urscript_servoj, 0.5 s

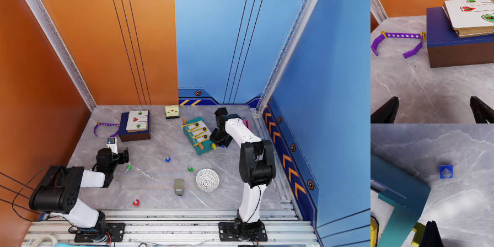R joints 9 112 88 -57 -1 42, 401 -239 82, 17 4 -98, -54 -83 -13, 0. L joints -2 91 21 44 -7 1, 379 309 58, 89 8 -44, 6 -100 -7, 92. Camera -134 -58 879, 65 0 -76, 0 -100 0
servoj([0.1609, 1.9481, 1.5386, -0.9959, -0.0211, 0.7378]) # right
rq_move(255) # right
servoj([-0.0405, 1.5927, 0.3682, 0.7630, -0.1149, 0.0115]) # left
rq_move(0) # left

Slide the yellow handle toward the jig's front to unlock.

servoj([0.1938, 1.9344, 1.5204, -0.9899, -0.0130, 0.7749]) # right
